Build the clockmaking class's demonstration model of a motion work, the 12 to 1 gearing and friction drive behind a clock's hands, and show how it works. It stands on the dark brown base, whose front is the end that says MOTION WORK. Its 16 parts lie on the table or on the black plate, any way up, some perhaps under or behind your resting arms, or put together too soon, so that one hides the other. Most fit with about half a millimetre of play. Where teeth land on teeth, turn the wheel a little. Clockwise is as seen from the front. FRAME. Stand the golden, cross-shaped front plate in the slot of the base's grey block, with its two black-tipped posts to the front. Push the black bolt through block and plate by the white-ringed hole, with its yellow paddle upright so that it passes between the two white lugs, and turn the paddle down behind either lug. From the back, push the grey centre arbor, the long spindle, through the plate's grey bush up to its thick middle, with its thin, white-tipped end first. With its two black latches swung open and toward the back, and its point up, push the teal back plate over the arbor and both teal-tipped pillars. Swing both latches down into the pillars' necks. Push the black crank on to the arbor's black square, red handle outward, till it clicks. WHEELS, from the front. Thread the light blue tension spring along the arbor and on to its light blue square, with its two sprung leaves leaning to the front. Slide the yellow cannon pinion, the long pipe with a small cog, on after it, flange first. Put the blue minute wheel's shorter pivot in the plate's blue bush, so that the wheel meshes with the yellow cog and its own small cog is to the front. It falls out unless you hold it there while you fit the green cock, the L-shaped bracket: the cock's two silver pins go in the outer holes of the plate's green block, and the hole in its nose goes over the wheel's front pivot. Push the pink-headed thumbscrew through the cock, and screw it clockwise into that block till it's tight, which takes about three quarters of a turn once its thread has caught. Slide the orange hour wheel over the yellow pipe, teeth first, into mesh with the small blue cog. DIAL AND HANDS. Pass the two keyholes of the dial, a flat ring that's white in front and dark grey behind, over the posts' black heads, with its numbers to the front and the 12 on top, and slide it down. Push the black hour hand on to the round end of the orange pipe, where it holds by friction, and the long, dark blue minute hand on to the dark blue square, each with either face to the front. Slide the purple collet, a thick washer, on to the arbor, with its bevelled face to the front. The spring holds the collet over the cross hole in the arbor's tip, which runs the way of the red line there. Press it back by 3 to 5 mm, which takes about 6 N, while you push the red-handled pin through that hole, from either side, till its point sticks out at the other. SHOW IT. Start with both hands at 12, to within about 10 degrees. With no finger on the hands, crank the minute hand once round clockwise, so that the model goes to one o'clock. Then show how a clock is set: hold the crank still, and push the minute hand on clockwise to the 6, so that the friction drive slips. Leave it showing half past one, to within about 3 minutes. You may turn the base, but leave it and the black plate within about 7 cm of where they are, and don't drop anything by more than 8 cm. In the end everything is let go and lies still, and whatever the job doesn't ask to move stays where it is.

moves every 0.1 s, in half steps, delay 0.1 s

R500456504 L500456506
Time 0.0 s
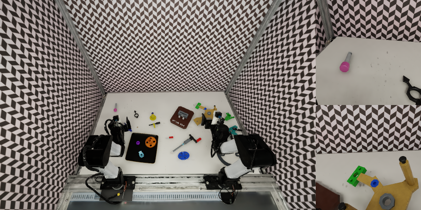C551 R588685379499509600600500501091 L430691374483514598598497518092

R499412510 L501410512
R497370514496498498500 L503366518496502500500
R497358516488498497500 L507360520486506501500
R497410516461496493500 L515414519458512503500
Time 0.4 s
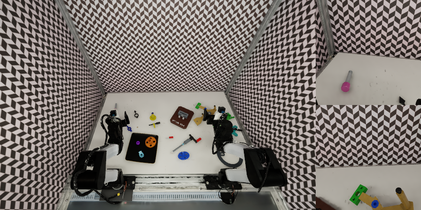C551 R588662381499501600600500501091 L430667377483505598598496517092

R495460518439494490500 L523462520436516505500
R493500515427490489500 L529494518426520505500
R492514505423490489500 L533502508424524503500
R493518488425488489500 L534508494426526503500
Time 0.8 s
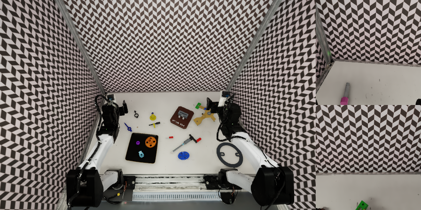C551 R588647386497521598600497504091 L433652382490526596599500511092

R494518476427488491500 L535506482428526501500
R495510456429486493500 L533500462432526499500
R496502444431486493500 L532490448436526499500
R495494424433486495500 L531484428438524496500
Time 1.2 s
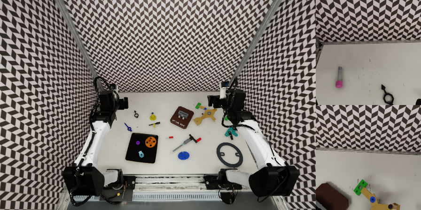C551 R587643385494549587599495510091 L438645382501552586600501499092

R494492410434484497500 L530482414437524494500
R494508422448488500500 L521500428450518496500
R494522442462492501500 L512518445464512497500
R493536460474494502500 L505532462474506498500
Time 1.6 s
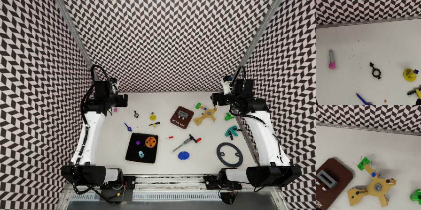C551 R587638376491566574599496515091 L441640373509568573599497490092

R494524476484496501500 L500524478484504499500
R495510488492496501500 L499510490494502500500
R495504492 L500502496
R496500496
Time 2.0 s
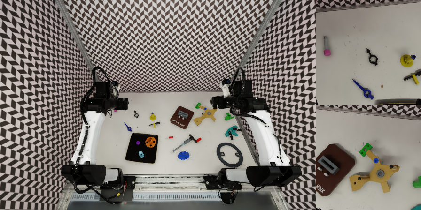C551 R587642373490572569599497517091 L442643371510573568599496489092

R498496500
R498494502
R500492502 L498496500
R500492502
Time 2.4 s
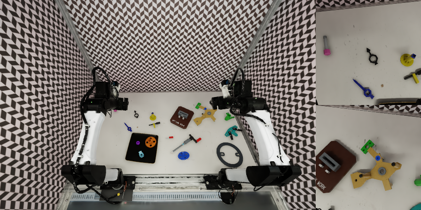C551 R586642373489572568598498518091 L442643370510573568599496489092

R500494502
hold
hold
hold
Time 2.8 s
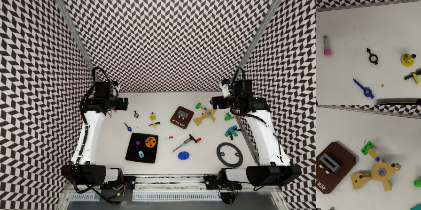C551 R586641373489572569598497518091 L441643370510573568599496489092

R475500484496494500500 L527498484496508500500
R450502467492486499500 L552498466492516501500
R432502451488480499500 L571498451488520501500
R447500458490486499500 L557494458492516501500
R454498447490488497500 L549490450492514503500
R453496437490486497500 L548492442490514503500
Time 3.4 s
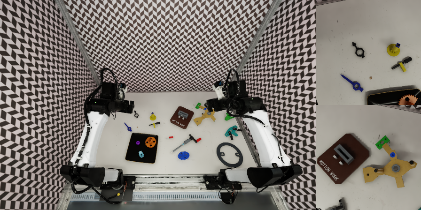C551 R577642369483575563596498528091 L451644365518576562597496478092

R442494424488482497500 L559494432488518503500
R462494439492488497500 L544494445490512503500
R467496436492490495500 L536496441488512503500
R467500430489488493500 L536496435488512505500
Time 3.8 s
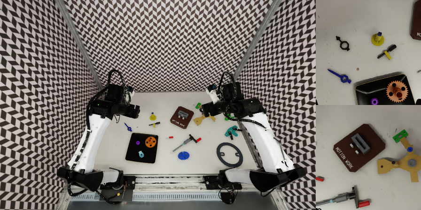C551 R568642360476579557592499540091 L461643357524580555594495466092

R460500421487484493500 L541498427486514507500
R473498434490490495500 L532496436490512505500
R486498441490492495500 L518496443490508505500
R494500446492494495500 L510498449492506507500
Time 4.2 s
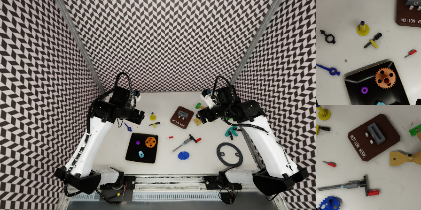C551 R561642351473582550587499549091 L467643348528583548590495457092

R492500448491494493500 L511498453492506507500
R494500450494494494500 L509498457494506504500
R497498458496496494500 L503498464494502504500
R501500464496498496500 L502496470496502504500
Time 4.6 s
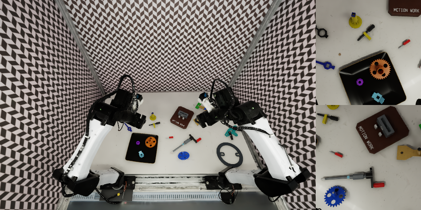C551 R558642345471584545584499554091 L470643342528585544588495452092

R502500468 L502496472496502504500
R502498472498500496500 L500496476
R502498472498500496500 L500496476496500504500
R502498472498498496500 L500496476498502504500
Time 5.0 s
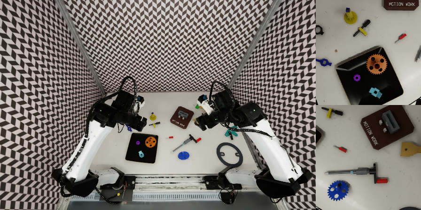C551 R557642342471585543582499557091 L471643339529586541586495450092

R504498478 L499496482
R507496483 L497498486
R509496487 L495498490
R507496489 L495498492
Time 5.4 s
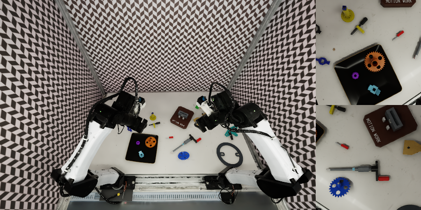C551 R556642341471586542582500558091 L472643337529587541585496448092

R507498489 L493498492
R507498489 L494498494
R507498489 L496498494
R506500494 L498498496
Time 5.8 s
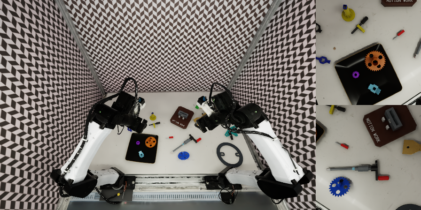C551 R557641340471586543582499557091 L471643336528587541586496449092

R504502498
R500504500
R498504500
R498504502
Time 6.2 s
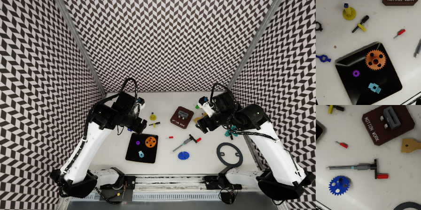C551 R557641339472586543582498557091 L471642336527587541586497450092

R498504502
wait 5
R530504506498514498500 L470502504498486500500
R561504508498528498500 L440502506498472500500
R567504507498530498500 L432502507498470500500
R580504498498536498500 L424506499498466500500
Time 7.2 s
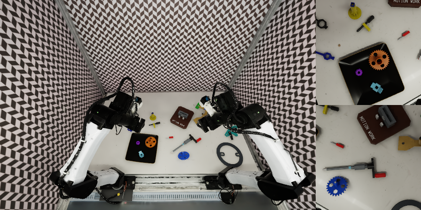C551 R563642341477586545587498548091 L465641337524586544591497458092

R586500490500538500500 L419512494496464500500
R575502489500532500500 L431518493494468502500
R577502483500534500500 L429522487492466503500
R579504480498538500500 L425522483490464501500
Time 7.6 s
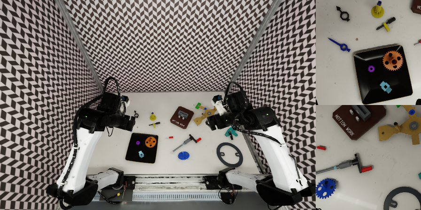C551 R575642340485586549595498532091 L454640337516586549597496475092

R565506481498532500500 L433524487490468501500
R565504477498532498500 L438522480492468501500
R558506474498530498500 L448522478492472501500
R558506474498530500500 L444522478492470501500
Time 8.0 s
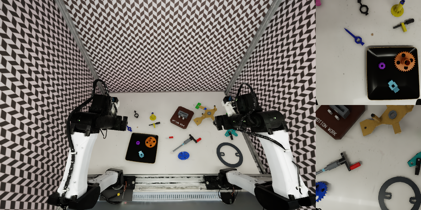C551 R585642338494586550599498515091 L444641334507586550600496493092

R544504477498524500500 L461520483492478501500
R534502478498518500500 L467522484492480501500
R529504480498516500500 L473522484492482501500
R529504478498516500500 L469522484492482501500
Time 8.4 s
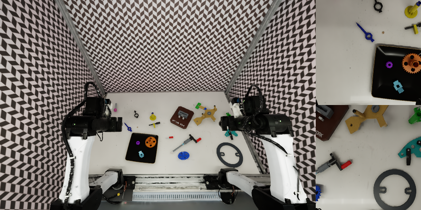C551 R591643336500587550600498503091 L438642332501586550600496504092

R525504478498516500500 L473518486492484501500
R521502480500514500500 L477518488492486501500
R521504482500512500500 L479520487492488499500
R523504482498514500500 L479520487494488498500
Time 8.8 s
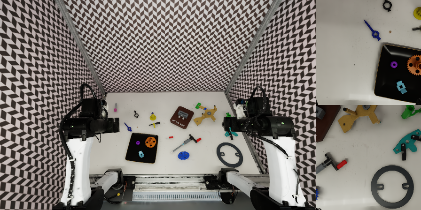C551 R594643334502587550600499497091 L435642331498586550599496510092

R521502482498512500500 L479520485494488498500
R515502487500508500500 L487518491494492498500
R509500487 L494516494492496499500
R505500490 L498518498492498499500
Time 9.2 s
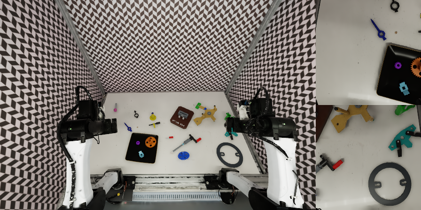C551 R597644332505587549600499492091 L433642329495586550599496516092

R503500492 L498518498492498499500
R504500494 L498516500494498498500
R502500494 L498516500494498498500
R502500494 L498516500494498498500
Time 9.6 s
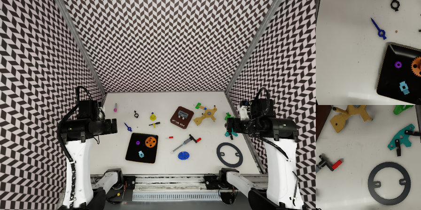C551 R597644332506587549600499491091 L433643329495587549599496516092

R500500496 L498510500
L500506500
hold
hold
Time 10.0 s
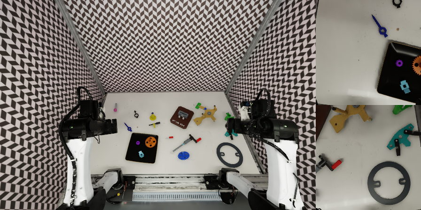C551 R597643331506587550600499490091 L432644329495588547598496517092

hold
hold
hold
R500504530496492494460
R502508560493484486460
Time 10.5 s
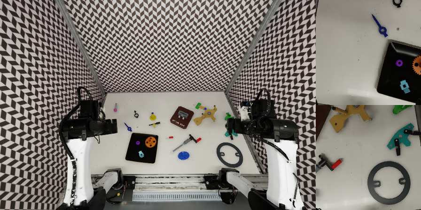C551 R597644331506587549600498491073 L432645329495588547598496517092

R504508584495476482479
R501508600497472480500
R499502604502470478500
R497494600506470477500
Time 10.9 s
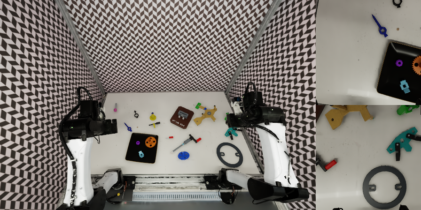C551 R598650344507592540600491503052 L432644329495588547598496517092

R499486574511478483500
R499496574509478483500
R495502577507476483500
R491510593503472480500
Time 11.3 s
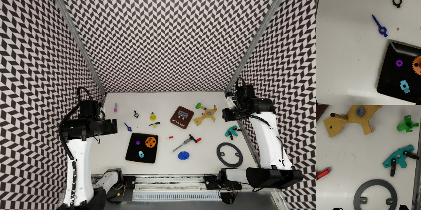C551 R597651353508591540598485513052 L432644329495588547598496517092

R493506577505478486500
R491508575505478484500
R491508575507476483500
R486516589505472482500
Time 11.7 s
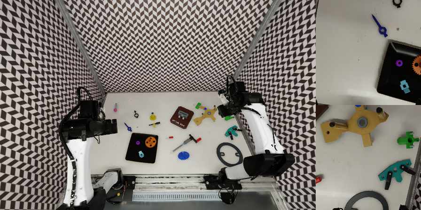C551 R596656365510592538594479526052 L432644329495588547598496517092

R489512573505478486500
R487518571503478486500
R485518573505476484500
R480526586503472482500
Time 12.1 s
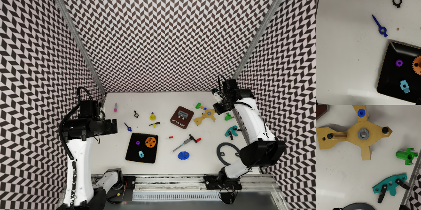C551 R595661373512592536590475536052 L432644329495588547598496517092

R485520569503480486500
R483524567503480486500
R483524567505478486500
R476532580503472484500
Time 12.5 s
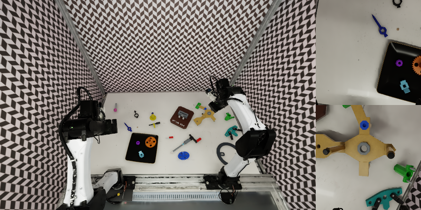C551 R593668382514593535584470546052 L432644329495588547598496517092

R480526564503478488500
R480532562503478488500
R478534562503478486500
R473546572501474484500
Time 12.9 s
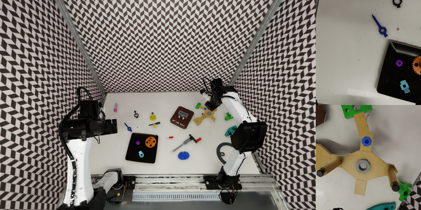C551 R591675390515593534576467556052 L432644329495588547598496517092

R476538560501480488500
R478542556501478486500
R480536552503480488500
R476538556503478488500
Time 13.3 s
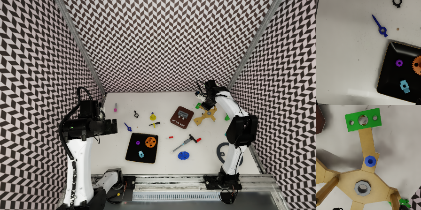C551 R588683397517593533568465564052 L432644329495588547598496517092

R476540552501480488500
R481524539503486490500
R486516535506490494500
R490512531506492496500
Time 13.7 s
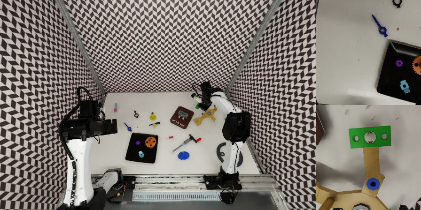C551 R585690402518593532561464571052 L432644329495588547598496517092

R492516531506494496500
R494522528504494496500
R494520525502496496500
R494518523
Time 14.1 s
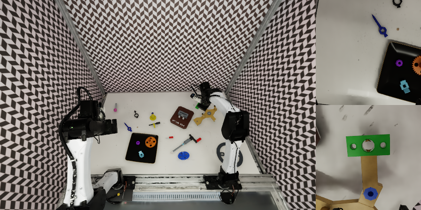C551 R585693404519592534558462572052 L432644329495588547598496517092

R496518522
R494516525504496498500
R496510522504496498500
R495504520504496498500
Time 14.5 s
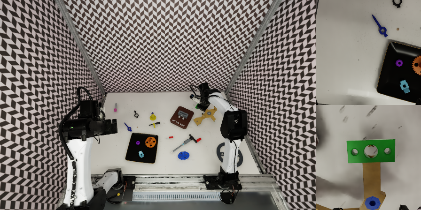C551 R585696406519592533557462573052 L432644329495588547598496517092

R495502516
R495502514
R495502514
R495502514
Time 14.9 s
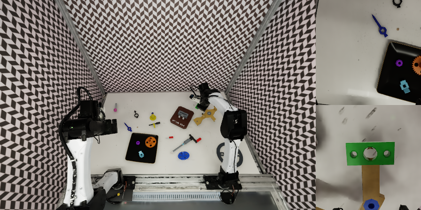C551 R585696406519592533557462573052 L432644329495588547598496517092

R497502512
R496500506
R496498502
R496498502
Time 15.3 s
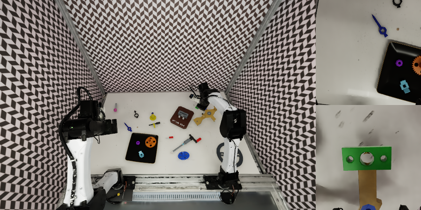C551 R585696407519592534556461573052 L432644329495588547598496517092

R496498500
hold
hold
hold
